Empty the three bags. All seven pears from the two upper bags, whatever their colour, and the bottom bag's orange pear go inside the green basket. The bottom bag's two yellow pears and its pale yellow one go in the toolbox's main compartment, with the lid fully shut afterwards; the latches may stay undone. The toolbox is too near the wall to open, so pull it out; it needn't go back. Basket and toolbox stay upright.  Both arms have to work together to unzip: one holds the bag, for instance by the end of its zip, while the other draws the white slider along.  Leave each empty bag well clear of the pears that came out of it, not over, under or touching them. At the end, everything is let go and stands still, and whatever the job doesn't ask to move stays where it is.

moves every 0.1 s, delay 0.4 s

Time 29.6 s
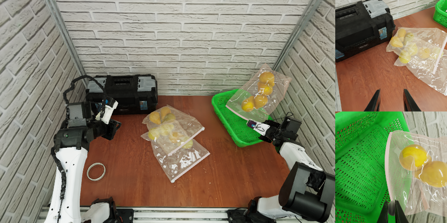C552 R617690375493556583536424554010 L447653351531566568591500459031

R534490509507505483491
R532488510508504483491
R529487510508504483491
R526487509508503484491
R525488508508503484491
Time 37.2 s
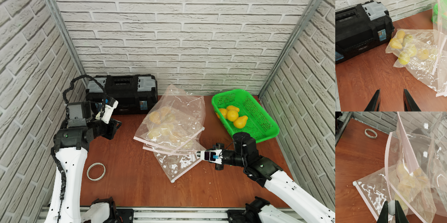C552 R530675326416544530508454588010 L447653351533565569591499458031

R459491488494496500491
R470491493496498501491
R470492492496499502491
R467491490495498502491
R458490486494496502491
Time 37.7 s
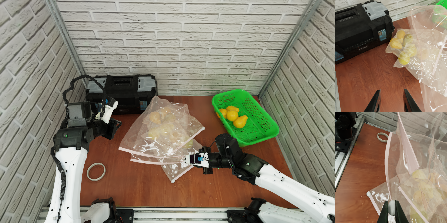C552 R517678320416551518499466594010 L447653351533565569591499458031

R468489491496497502491
R468489491495498502491
R465490489494497502491
R456492485493495502491
R467492488495496502491
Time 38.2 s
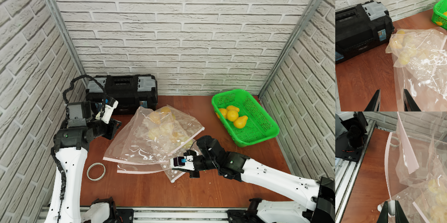C552 R504680314416555506492477597010 L447653351533565569591499458031

R478501492496497501491
R485508494497498499491
R483517493496497498491
R482522491496496497491
R482522491496496497491
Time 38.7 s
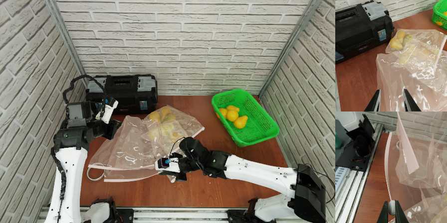C552 R491682310418557497488487598010 L447653351533565569591499458031

R482520492496496498491
R482516492496496499491 L502513493495502503495
R483514493496496499491 L504527486491504506495
R487516492496497498491 L506537479487505507500
R492512491496498497514 L505529482489505506500
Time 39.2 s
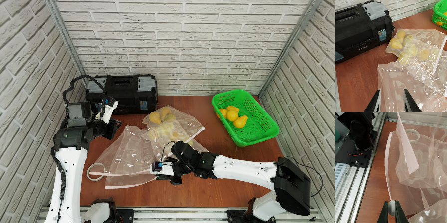C552 R488695309423563491486496599010 L447653351532565569591499458031

R493501492498497500513 L502515488494503504500
R496496493499498501510 L500505493497502503500
R496495494 L500503495498502502500
R496495495 L500503495498502502500
R496495494 L501503496
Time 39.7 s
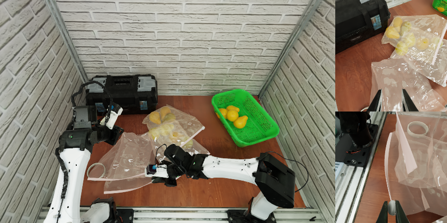C552 R484702308425565487484501599016 L449661348532573561589499455026

R502489496 L503515489494503504495
R508483499 L505527483490505506495
R514479502 L506537478487505507500
R520468504501499501507 L504542477487504507500
R523460506502499501507 L503543479489504507500
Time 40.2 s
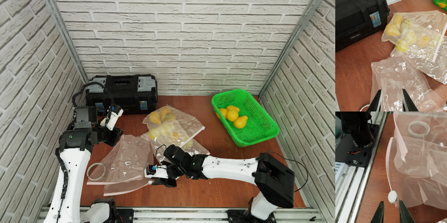C552 R483702307425565486483501599022 L449662347531574559589500454025

R523460506 L502539482491503506500
R521459504501500500517 L502538486495502504500
R519461501500500499517 L502538491
R517465501499500499508 L502534494
R525473503497505501500 L503533497503499500500
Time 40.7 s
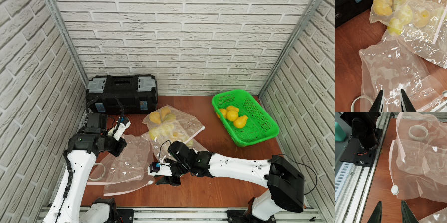C552 R488694307425564485483502598028 L452677338528585544585499448022

R533481505496510503500 L504533500504498500500
R533490505495511503500 L503527502504498499500
R537495506493514504500 L505527501504497499500
R539497509491517506500 L506526500504497499500
R531499508493514505500 L506519501504497499500
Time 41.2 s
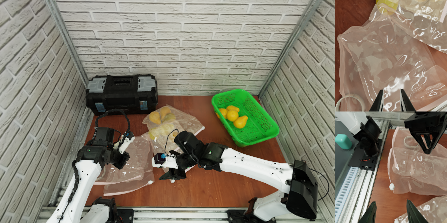C552 R493679309422562487485502599044 L453694331526589538584499445022

R531494509493515508500 L502508504503496499500
R532492510493517510500 L500499509503496498500
R527496507494514507500 L499500505501497499500
R530493509493516508500 L500500504501497499500
R532493511493517509500 L501501503
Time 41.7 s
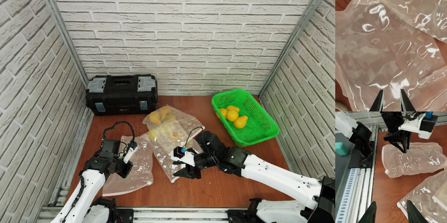C552 R507677312418557497503509600044 L455706328526588539583500444022

R528499509493514507500 L500501503
R526498508494513506500 L500486502
R524497507494512506500 L500470501
R529500507493513506500 L500457501
R535498509493516507500 L508452506501501499500
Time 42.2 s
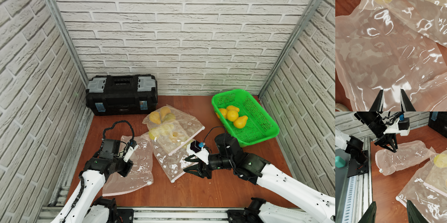C552 R519674315413548511522519596044 L455706329526587541584500446022

R537499507491517508500 L514458506499502499500
R530503504491514506500 L514473502497503500500
R527505503491513506500 L519482507497502500500
R527506504490512505500 L525487512498503500500
R530507505490513505500 L531487518500503499500
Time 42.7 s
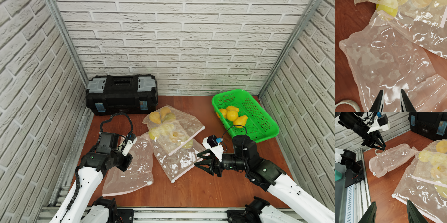C552 R530671319412540525537527589044 L457693332527585545584501446022

R531505505490514506500 L533485524502503498500
R529505502490513506500 L534482528505502497500
R529506502490513506500 L536481531506502497500
R529506502490513507500 L537481532506502497500
R529507502490512507500 L537481533506503497500
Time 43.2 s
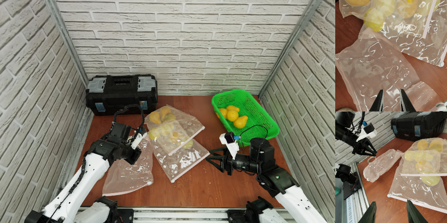C552 R542669323415535539551537577044 L467689336530587539580499441022

R528507502490512507500 L537481533506503497500
R527506501490512507500 L538481532506503496500
R526503501491511508500 L538482531506504496500
R526501501491511508500 L538482531505504496500
R527498501492511508500 L539483530505504497500
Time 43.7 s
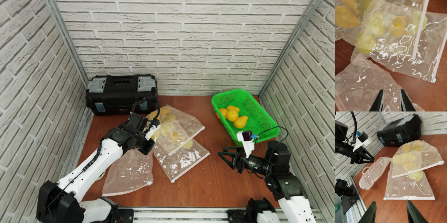C552 R555667326422531554562548562044 L482686346534586538577498436022

R526496502493511508500 L541484530505504497500
R525495502494511507500 L540486527505504497500
R525496502495511507500 L540490526504504497500
R526496503495512507500 L540493525504504497500
R526496503495511506500 L539495523504504497500
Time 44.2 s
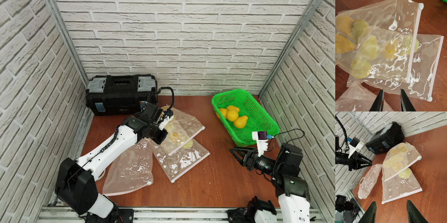C552 R567667329431530566567561543044 L497683357539584539573498431022

R526496503495511506500 L541499520504504497500
R526495503495511506500 L542501519504504497500
R525496503495512506500 L542502519504503497500
R525496503495512506500 L542505518504503497500
R526496503494512506500 L542507517504502497500
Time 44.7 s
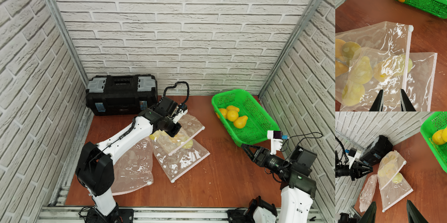C552 R579666332442530576567570524044 L512683365543582538568498427022

R526496504494512507500 L540507515504502497500
R518497502495509505500 L531503512504501498500
R508499499497505503500 L526501511504501498500
R503499498498503502500 L522499512504501498500
R501499498 L522499512504501497500
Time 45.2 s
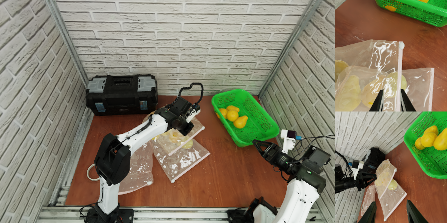C552 R591664335453531583564577507044 L528688370546581537564498423022

R501499498 L520501510503501498500
R501499498 L518501508503501498500
R501499498 L516499508503501498500
R501500498 L515498508503500498500
R501500499 L514497508503500498500
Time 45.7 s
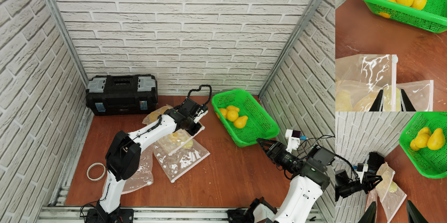C552 R594664336455532583560580501044 L537692372548579537563499422022

L514498508
L513499507
L511498507
L508497506
L506496506
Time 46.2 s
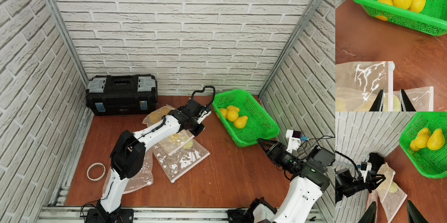C552 R594664335456532584560580501044 L541693373549579537562499422022

L505495505
L506495505
L506495505
L505497505
L503499502
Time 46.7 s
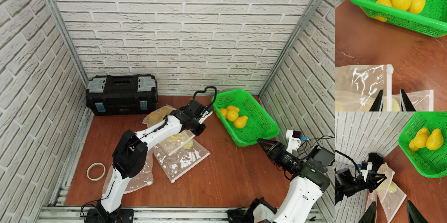C552 R594664335457533584560580500044 L542694373549579538562499421022

hold
hold
hold
hold
L505509506
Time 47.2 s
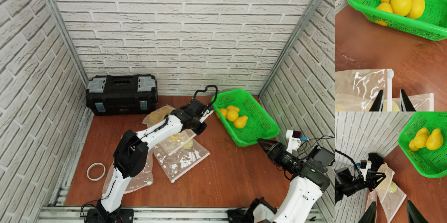C552 R594664335457533584560580500044 L544693375550577539562500422022

L510516510
L512521512
L510520510
L508513507
L506507505
L504504503
L502505502
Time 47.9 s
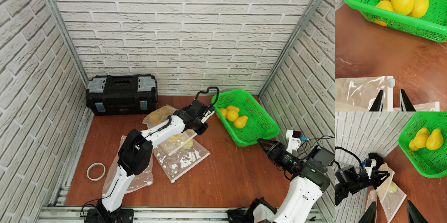C552 R594664335457533584560580500044 L547699377549578539562500422022

L501509501
L500513500
L498517499
L497518497
L496516496498501502500
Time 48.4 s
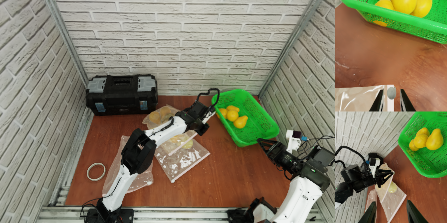C552 R594664335457533584560580500044 L549701379550577540562500422022

L496514496498501502500
L496513496498501502500
L496513496497500503500
L495514495497500503478
L495513495497500503478
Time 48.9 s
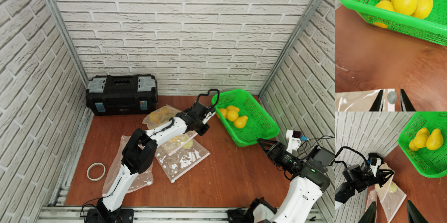C552 R594664335457533584560580500044 L550702380551576541562500422022

L495511496498501502492
L496509496498501502492
L496508496498500502492
L496505497498500502495
L497501499
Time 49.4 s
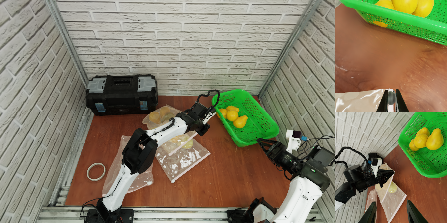C552 R594664335457533584560580500044 L550703380551576540562500422009

hold
hold
hold
L501498501
L501497501
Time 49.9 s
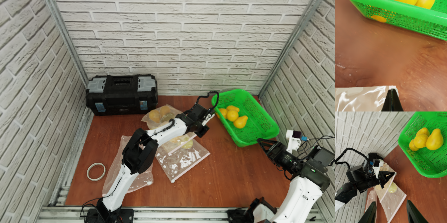C552 R594664335457533584560580500044 L549706379550577539562500421000

L502497501
L502497501
L502497501
L501497502
L501497502
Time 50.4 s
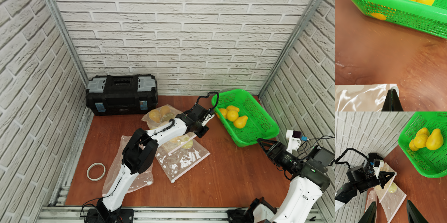C552 R594664335457533584560580500044 L548706379549578538562500421000

L502497501
L502497501501500499519
L501497501501500499519
L501498501501500499514
L501498501
L501498501
L501498501
L498480499
L495461497
L495461497
